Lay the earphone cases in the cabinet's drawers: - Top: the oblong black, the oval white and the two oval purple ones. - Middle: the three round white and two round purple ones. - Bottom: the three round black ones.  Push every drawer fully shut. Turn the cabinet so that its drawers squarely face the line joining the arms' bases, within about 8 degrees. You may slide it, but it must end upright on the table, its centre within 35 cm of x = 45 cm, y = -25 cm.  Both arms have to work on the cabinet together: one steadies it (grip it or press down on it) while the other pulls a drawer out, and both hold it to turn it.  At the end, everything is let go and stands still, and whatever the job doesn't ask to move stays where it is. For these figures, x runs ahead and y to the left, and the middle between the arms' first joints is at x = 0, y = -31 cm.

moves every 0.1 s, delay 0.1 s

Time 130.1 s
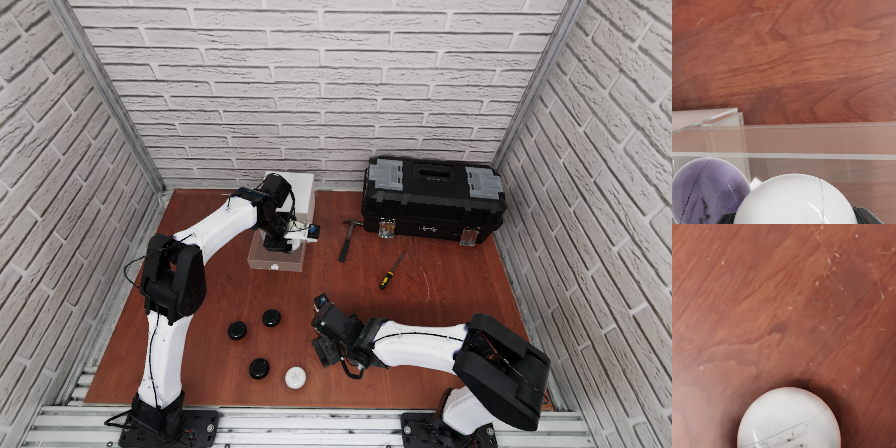C552 R502715324475588541584499554073 L473701388527594523488527405050

R497512505 L502506501
R498511504 L501506500
R498510504 L501504499
R498509503 L501502500
R498508503 L501502500
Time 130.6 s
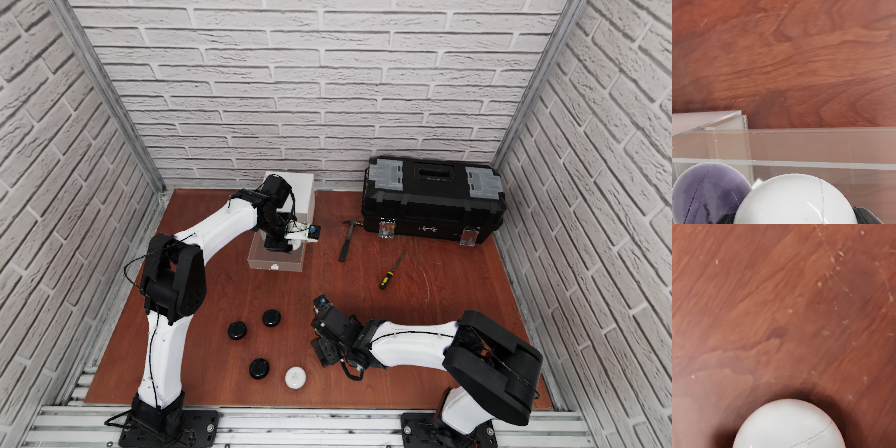C552 R502717325475587542584499554073 L473701389527593524488528405050

R499506503 L501502499
R499506502 L501502499
R500506502
R500506502
R500505501 L501497500
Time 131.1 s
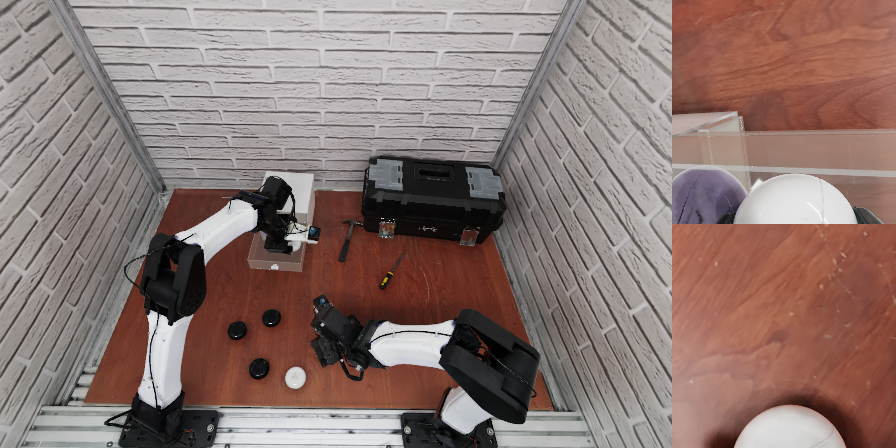C552 R502718325475587541584499554073 L473703388527593524487528405050

R500503500 L501497500
R499501500 L501497500
L500496500
L500496500
L500496500
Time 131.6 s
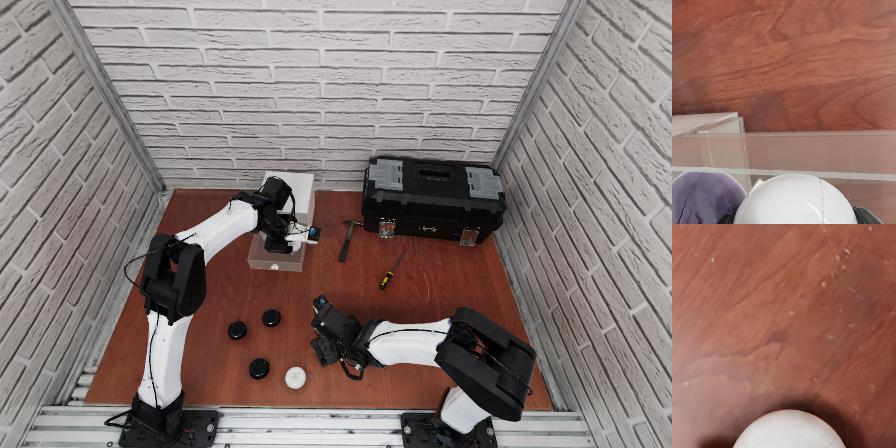C552 R502719325475588541584499554073 L473703389527593524487529405050

L500496500
L500497500
L500498500
R500500500500500500493 L500500500499500500514
R500500500500500500493 L500501500499500500511
R500500500500500500486 L500501500499500500508
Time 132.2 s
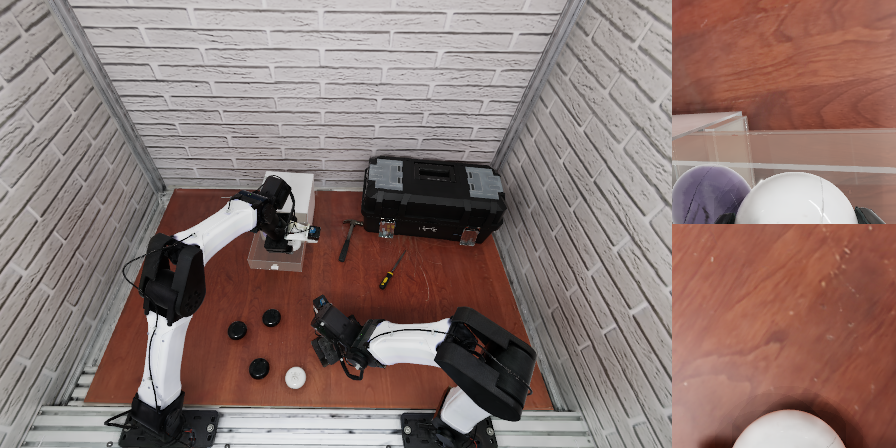C552 R502719325475588541584499554066 L473702389528593525487529405060

R500500500500500500486
R500500500500500500486 L500496499
R500500500500500500486 L500491499
R500500500500500500486 L500476499
R500500500500500500486 L499464499
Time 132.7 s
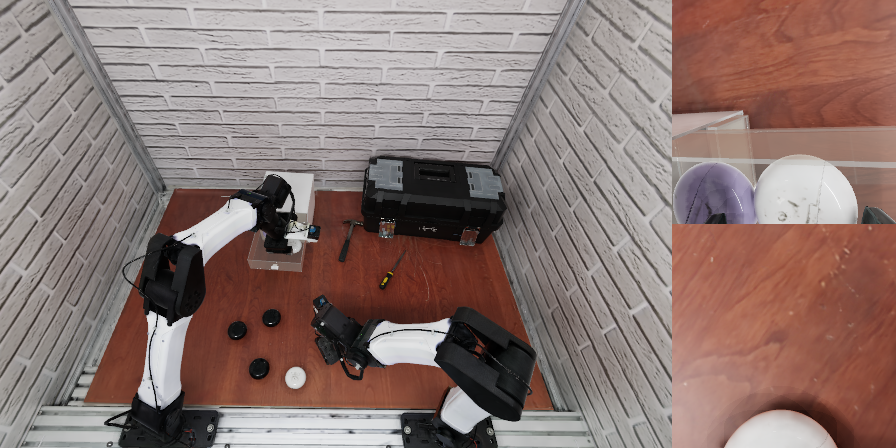C552 R502719325475588541584499554050 L473700389528593525487529405060

R500500500500500500493 L498468498
R500500500500500500493 L490473494498498500500
R500500500500500500493 L481479490495496500500
L468485491495492500505
L459488495496489499505
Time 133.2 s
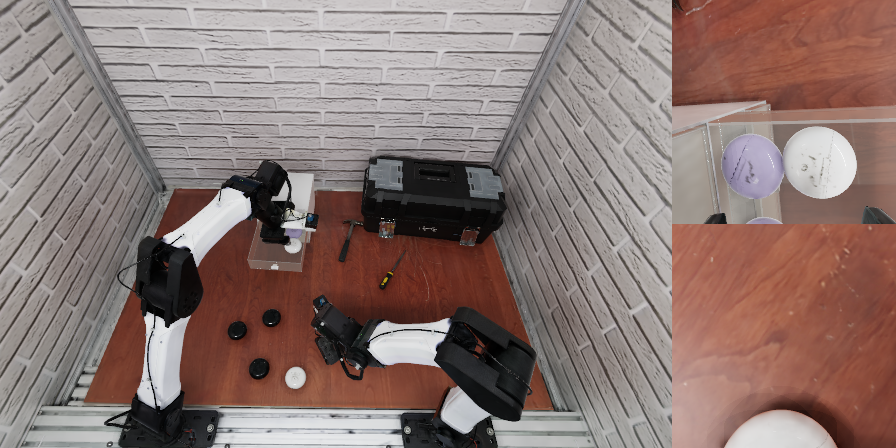C552 R502719325475588541584499554050 L470688389528593525489529405061

L454494495496488499507
L453502493495487499500
L456507491494487498506
L459509491494487498500
L469506486496487497500
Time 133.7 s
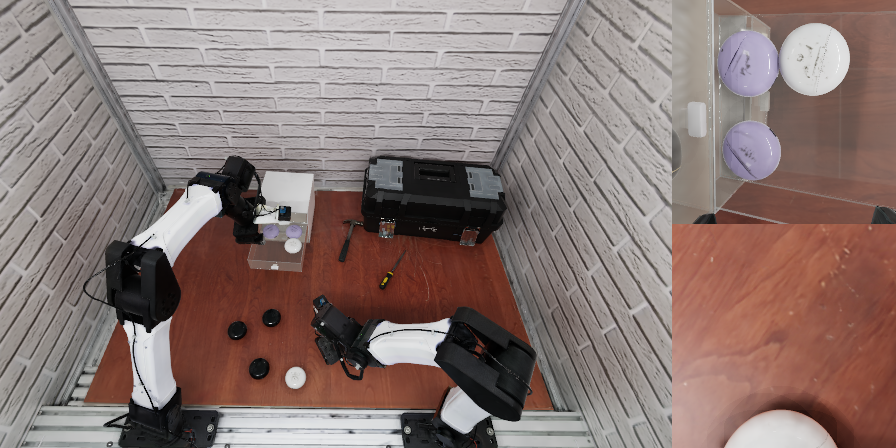C552 R502719325475588541584499554050 L451686387525593526504526403071

L477505480497486497500
L489505469498486497500
L496504465499486497500
R500492500 L500505464499485497500
R500485500 L502505464499485498500
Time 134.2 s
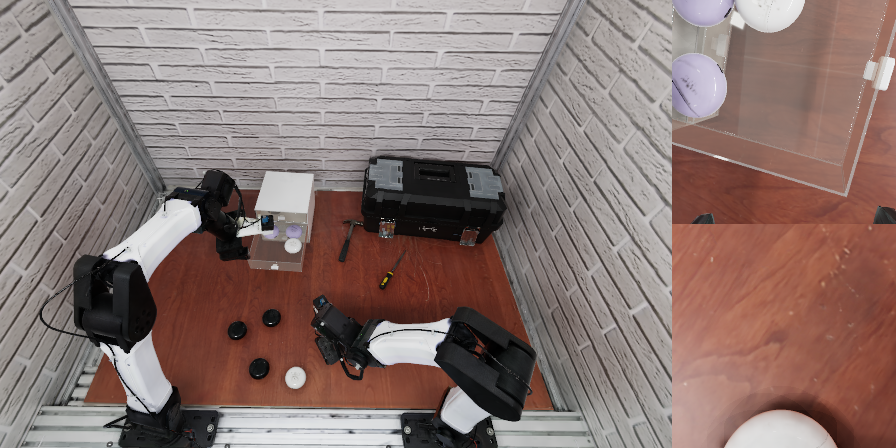C552 R502719325475588541584499554050 L445687373524594525520521404071

R499470502 L502507467499485498500
R497456505 L500508469499485499500
R494452508502500502490 L498508477499486500500
R491455513502500503490 L498508479499487500500
R491462516 L498509478499487500500
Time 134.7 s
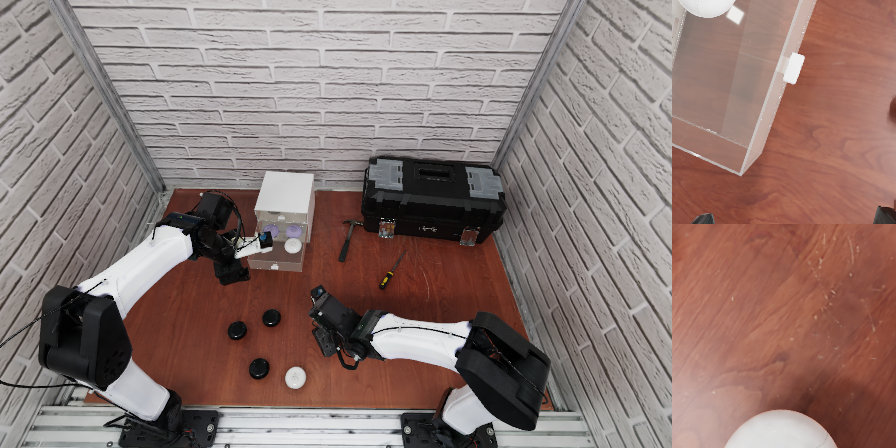C552 R499707328473587542584500554050 L446688359523594527533519407071

R491465518500500501490 L498510476498488500500
R486465523501499502490 L498508476498488501500
R485470524501498501490 L498508477498488501500
R483473525500498501490 L497509475498488501500
R481472526501498502490 L496510473498487501500
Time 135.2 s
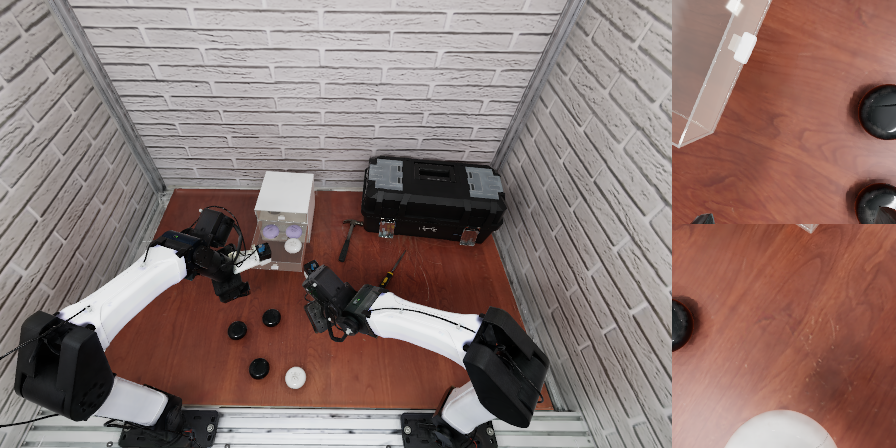C552 R493694338470585544585502553050 L446689348521594527542516411071

R480471527501498503490 L496510472498486501500
R481474525501498502490 L497509475498487501500
R479480527501498502490 L496510471497486500500
R476486529501498502490 L496511466497485501500
R483492520 L495511473497487501500
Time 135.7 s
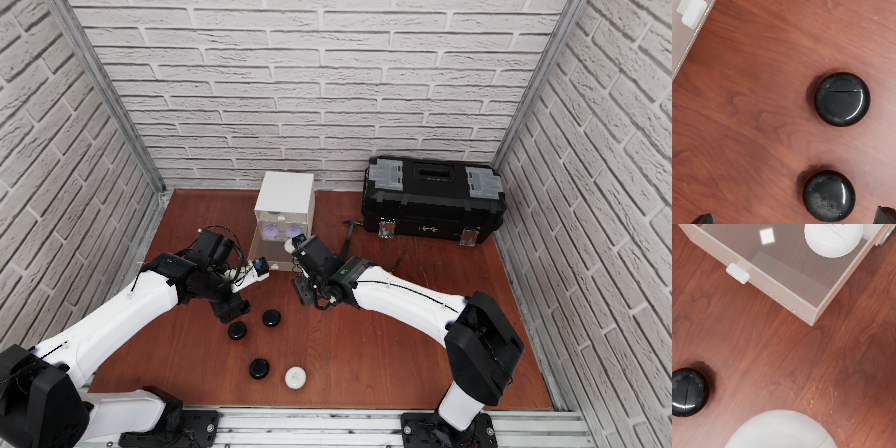C552 R485686351467582546584504554050 L447690336521594529552514416071

R481495521501499502490 L495511471496486502500
R479495523502499503490 L493512468495484502500
R471494531503499505490 L492515459494483502500
R469495535503499505490 L492514454494483502500
R468493537504499506490 L491513455494481502500
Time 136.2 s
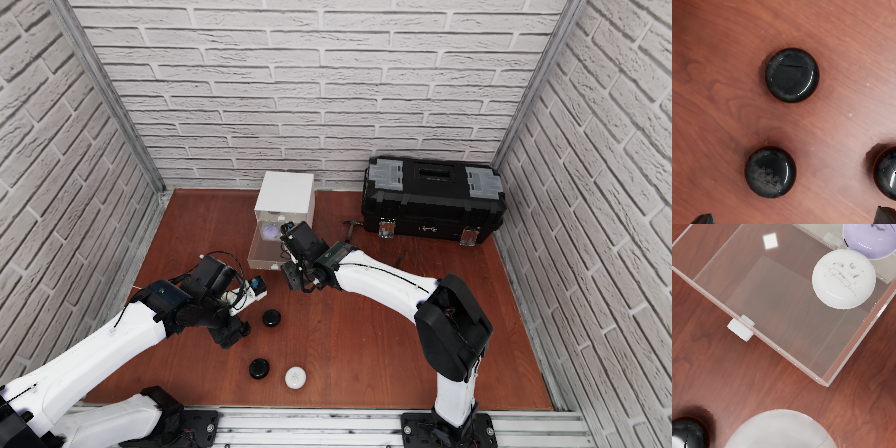C552 R477689360466582545584505554050 L448691321520593529562511422071

R466491537505499507490 L491514456494480503500
R466490537505499507490 L490515458494479503500
R466491537505499507490 L490515460494478504500
R467492537504499507490 L497516469495477504500
R468493536504499506490 L505517477496477504500
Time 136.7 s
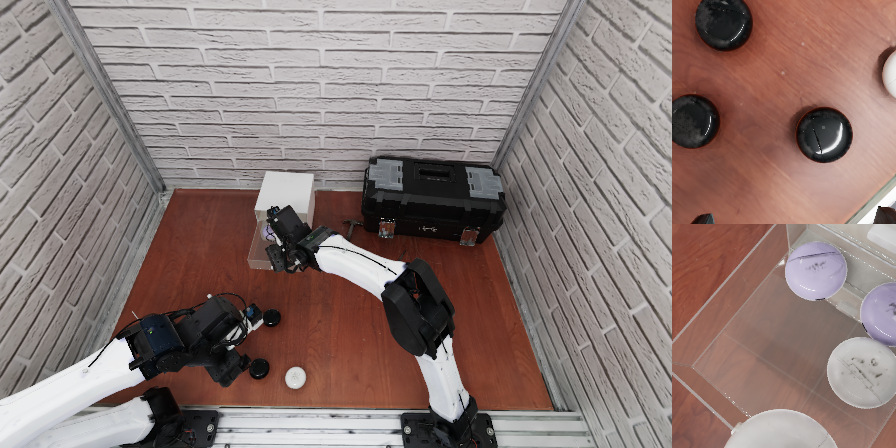C552 R466690375461579548584508554050 L450693303520595525571504430071

R470494534504499505490 L516519489497476504500
R472495531503499504490 L524520498498476504500
R479497522501499503490 L532519504499476503500
R485498515 L540512508502478499500
R493498506 L544507509504479496500
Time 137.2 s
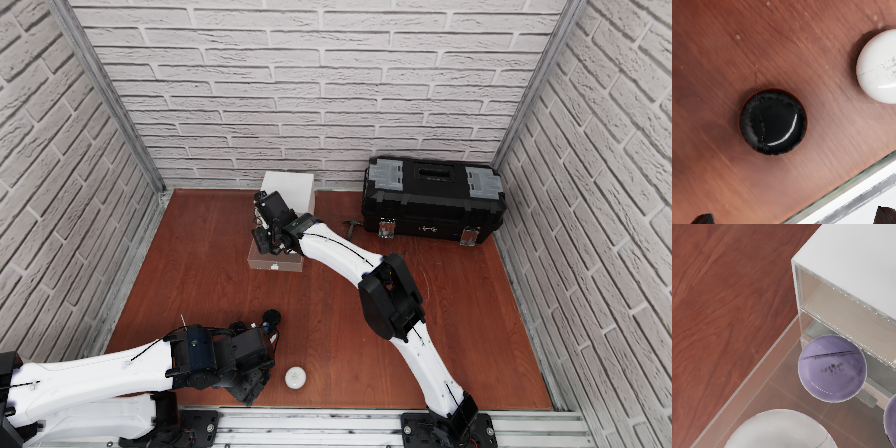C552 R455690387457574551583510554050 L460701296509598520583504445071

R496497502 L541506509504481496500
R498496500 L532507509504484497500
R498496501 L525506509504486498500
R497495501 L520506508504488499500
R497496501 L518506507503490501500
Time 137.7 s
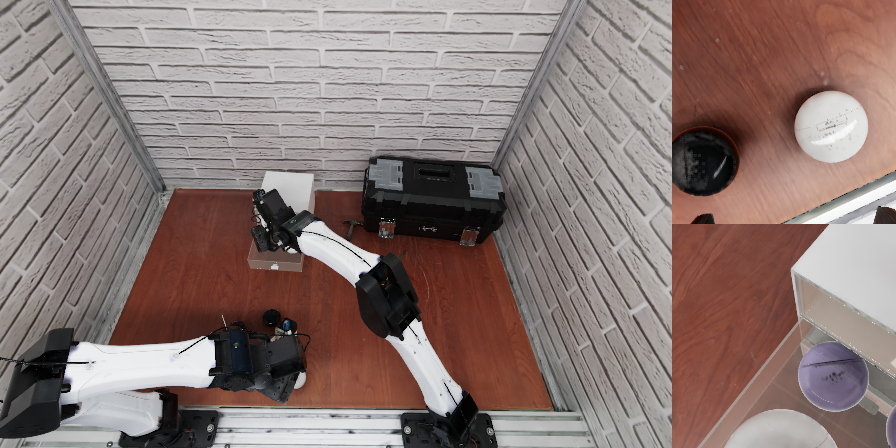C552 R455690388458575551583510554050 L472702296510597521590499457071

R498497501 L515506507503492501500
L512506507504493502500
L508505507504494502500
L507506506504494502500
L507506507504494502500
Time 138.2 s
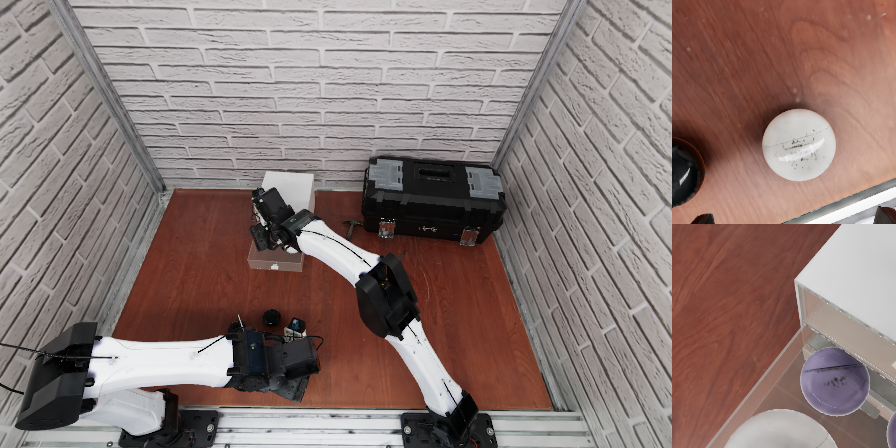C552 R455689388457575551583511554050 L478703296511597520593497463071

L508506506504494503500
L506506507504495503500
L503505507504496503500
L499505507504497503500
L499505507504497503500
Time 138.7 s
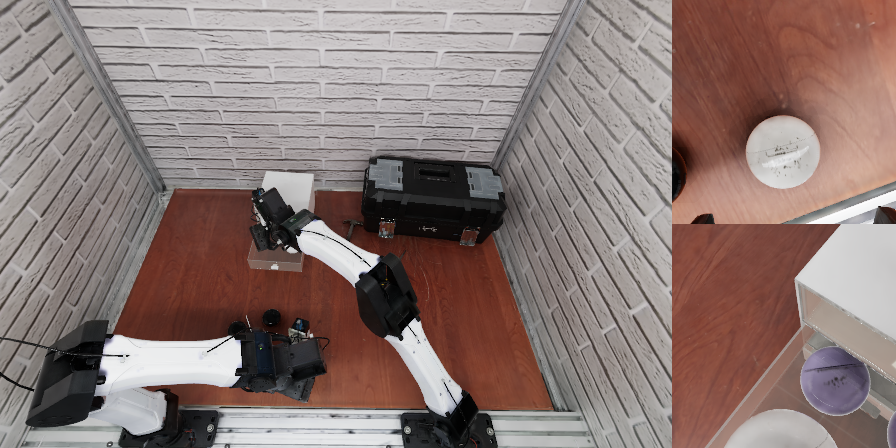C552 R455689388457575551583511555050 L480704296511597520594497466071

L499505507504498503500
L499505507504498503500
L499504506504498503500
L499502505503498502500
L500500503
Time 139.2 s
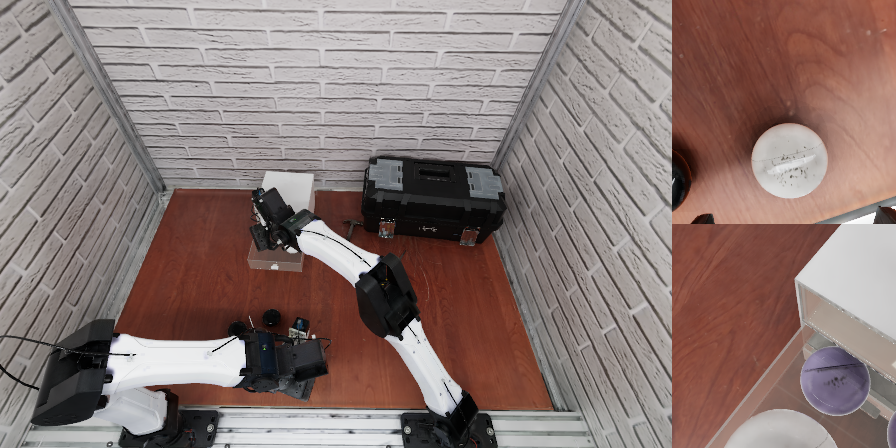C552 R455689388457575551583511555050 L480705297508597523595500468071

hold
hold
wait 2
R500503501 L500504499
R500507501499499500490 L500507500
R500517502497499498490 L501515502
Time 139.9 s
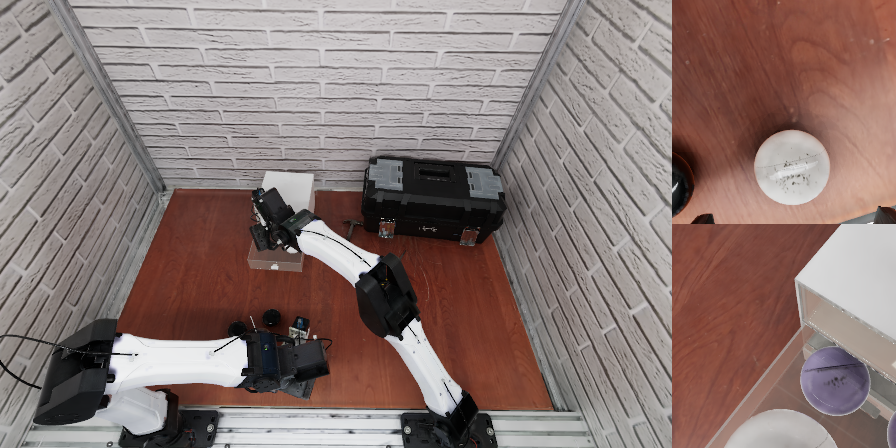C552 R455689388457575551583511555050 L480705298508597525595501469071

R499526503495499497490 L501522503
R500523502496499497490 L498521502
R502524498495499496490 L497521501
R503519497495499496490 L498517502
R501517498495499497490 L497517502
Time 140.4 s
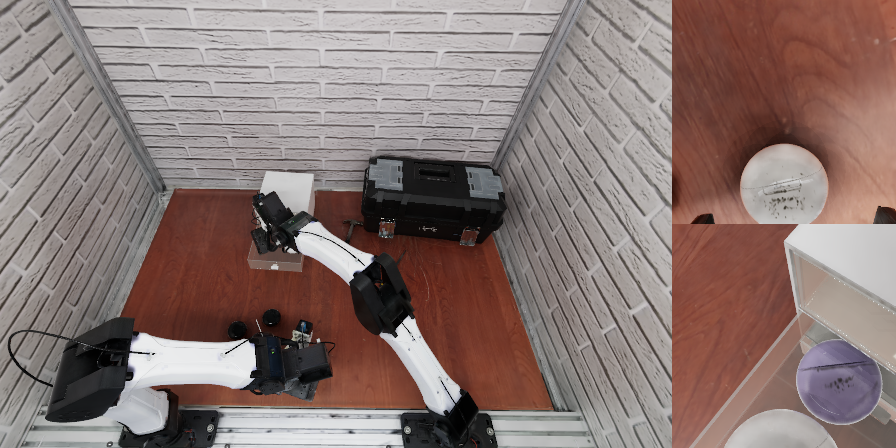C552 R454697389459578547583511555050 L482711298508597525595500469071

R501517498496499497490 L496517502
R503514497496500497490 L495513502
R503512497497500497490 L495512502
R502509498497500498490 L494512501
R502509498497500498490 L493515501
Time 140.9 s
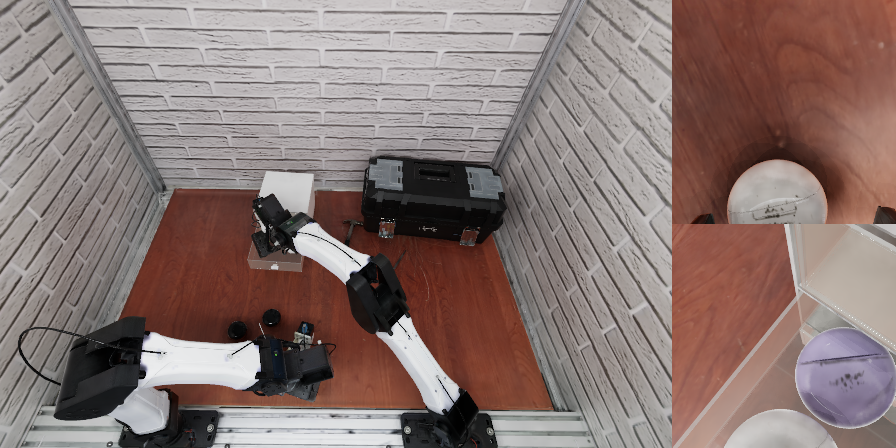C552 R454701389460580544583510555050 L483714299509596525595499469071

R502509498497500498490 L493514501
R503508498497500498490 L493513501
R503506497 L494511501
R502505498 L493510500
R502504498 L493509500
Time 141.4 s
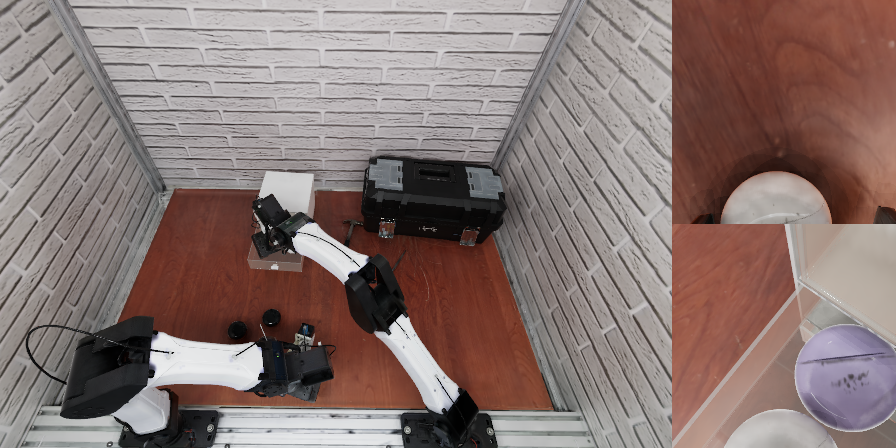C552 R454702389461581543583510555050 L483717299509596525595499469071

R502503498 L492507500
R502504498 L492507500499501503500
R502503498 L491507500499501503500
R501503499 L491506500499501503500
R501502499 L493505500
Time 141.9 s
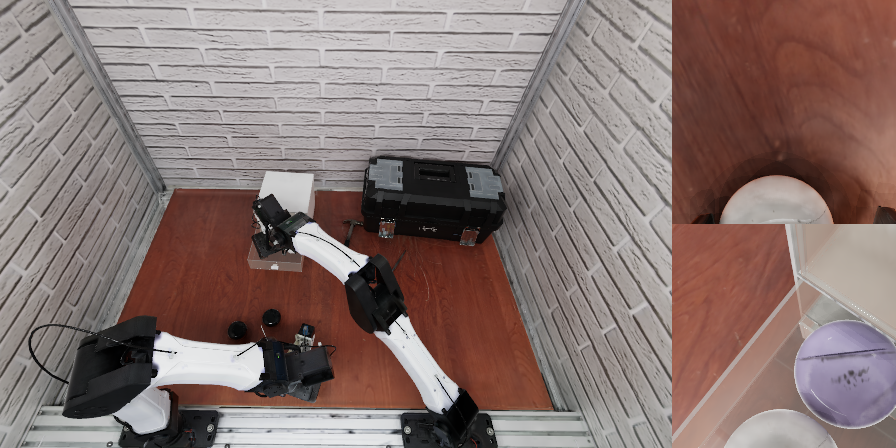C552 R454703389461582542583511555050 L482718299508597525595500469071

R501502499 L496503499
R501502499 L498501499
R501502500 L498501499
R500502500
R500502499
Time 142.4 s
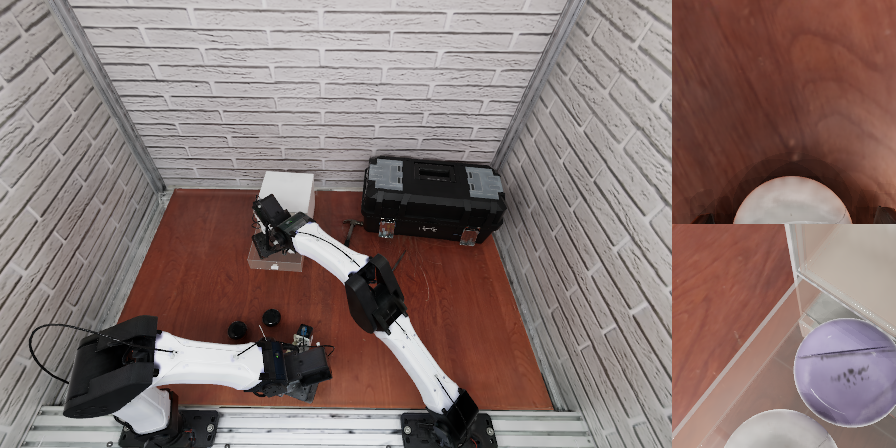C552 R455703389462582542583510555050 L481719299507597525595501468071

R500502499
R500502499
hold
R500502499
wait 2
R500500501501500500514 L500500500499500500493
R500500501501500500511 L500500500500500500493
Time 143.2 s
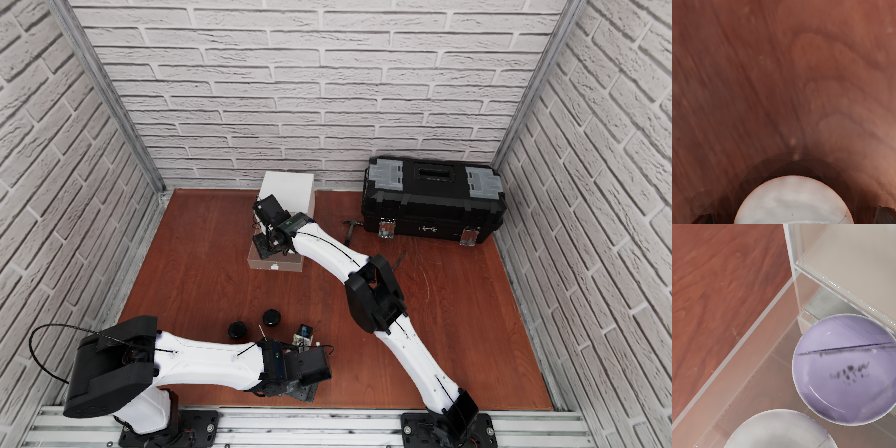C552 R455704388462583542583510555052 L481719299507597524595501468069

R500499501501500501508 L500500500500500500486
R499497502 L500500499500500500486
R499491501 L500500499500500500486
R500485500 L500500499500500500486
R500470499503500502500 L500493499500500500486
